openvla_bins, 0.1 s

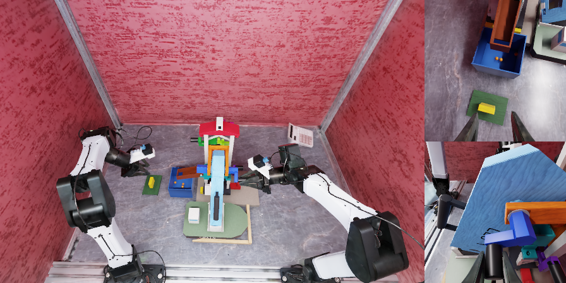R 112 139 773, -94 19 28, 4 -75 66, 19. L -265 111 862, 60 42 68, 21 74 -64, 38. Camera 898, 1 -65 -76

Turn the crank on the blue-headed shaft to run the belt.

128 128 128 128 128 128 43 128 128 128 128 128 128 99
